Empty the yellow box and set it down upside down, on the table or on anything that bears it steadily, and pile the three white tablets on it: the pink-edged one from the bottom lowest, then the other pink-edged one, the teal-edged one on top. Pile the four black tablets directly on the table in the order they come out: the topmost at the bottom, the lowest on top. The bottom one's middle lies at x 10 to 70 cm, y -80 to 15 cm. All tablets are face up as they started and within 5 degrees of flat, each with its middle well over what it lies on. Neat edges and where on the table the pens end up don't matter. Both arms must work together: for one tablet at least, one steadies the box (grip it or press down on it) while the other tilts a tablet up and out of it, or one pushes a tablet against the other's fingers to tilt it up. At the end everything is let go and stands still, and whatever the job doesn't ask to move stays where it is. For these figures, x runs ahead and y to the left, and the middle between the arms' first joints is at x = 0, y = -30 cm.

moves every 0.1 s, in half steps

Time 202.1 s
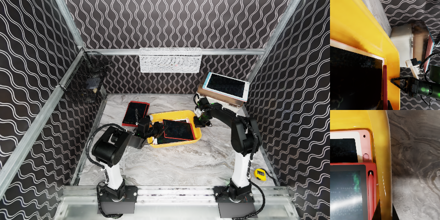C552 R555713378480597512598518512007 L503702372579533551533406510005

R486508498 L393402498513490458496
R486508498 L396376509521486454496
R502508506 L389388532525466466496
R516508511 L385404550526448478496
R520508513 L401426552522440486496
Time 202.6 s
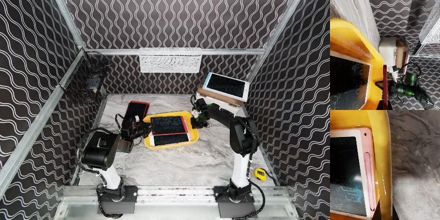C552 R550713376478597510597521514007 L486692372578516560512401511005

R520508513 L413440551520438490496
R520508513 L408448554518434494496
R520508513 L403452558518430497496
R520508513 L397452560519426498496
R520508513 L395452560520426500496
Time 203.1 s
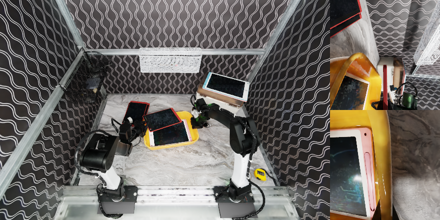C552 R550713376478597510597521514007 L476691377558515580508401513005

R520508513 L392452557518424501496
R520508513 L393454554518424501496
R520508513 L393456551517424502496
R520508513 L392456549517424502496
R520508513 L393460548516424501496
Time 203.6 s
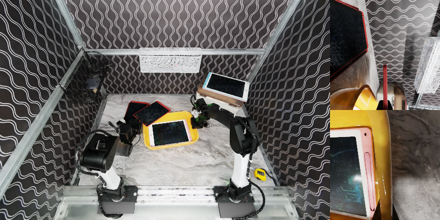C552 R550713376478597510597521514007 L462691384527515595507401514005

R520508513 L393462551516424501496
R520508513 L390466551516424501496
R520508513 L389468546514424502496
R520508513 L390476543514424502496
R520508513 L395482537512426503496
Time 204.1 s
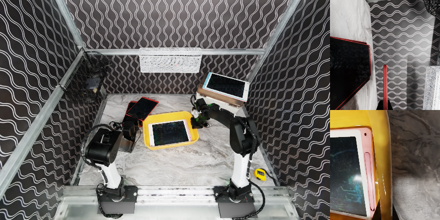C552 R550713376478597510597521514007 L449694392493516598505402517005

R520508513 L412480526511440502496
R520508513 L431486515510454503496
R520508513 L444488509510464503496
R520508513 L453496508508472501496
R520508513 L459494509508474501496
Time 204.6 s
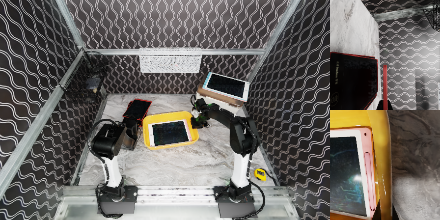C552 R550713376478597510597521514007 L443701394478520595505403522005

R520508513 L462482509513476500496
R520508513 L463474511514478499496
R520508513 L464472509516478501496
R520508513 L464472509514478499496
R520508513 L463474511513478500496
